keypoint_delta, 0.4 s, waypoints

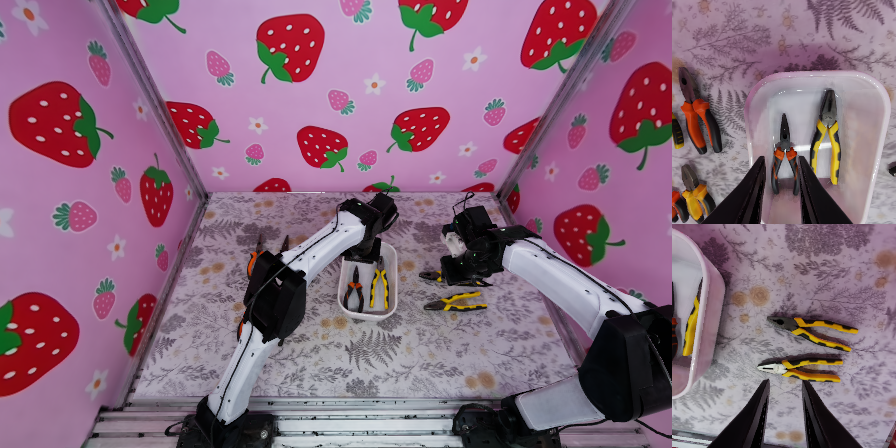R 300 676 379, -5 96 26, 99 0 17, 37. L 59 696 448, -2 97 22, 99 5 -16, 33. Camera 797, 0 77 64, 100 1 0

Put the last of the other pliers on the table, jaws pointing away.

R500500500496500499505500501 L510534486481502498490498492
